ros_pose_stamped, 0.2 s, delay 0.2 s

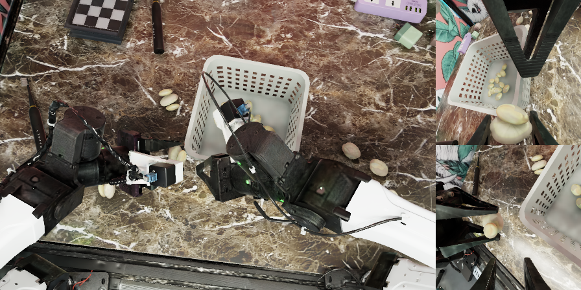R 192 10 180, 32 63 -71, 34 -77 -54, 29. L 219 74 162, 28 -81 -51, -87 2 -50, 40. Camera -10 -7 883, 33 0 -94, -1 -100 -1
right_pose: {position: {x: 0.1916, y: 0.0097, z: 0.1796}, orientation: {x: -0.917, y: -0.109, z: -0.214, w: 0.319}}
right_gripper: {position: 0.0291}
left_pose: {position: {x: 0.2192, y: 0.0737, z: 0.1617}, orientation: {x: 0.520, y: -0.697, z: 0.470, w: 0.149}}
left_gripper: {position: 0.0405}

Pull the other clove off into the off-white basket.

right_pose: {position: {x: 0.1952, y: 0.0274, z: 0.1976}, orientation: {x: -0.893, y: -0.107, z: -0.251, w: 0.358}}
right_gripper: {position: 0.0294}
left_pose: {position: {x: 0.2191, y: 0.0736, z: 0.1617}, orientation: {x: 0.520, y: -0.697, z: 0.470, w: 0.150}}
left_gripper: {position: 0.0000}
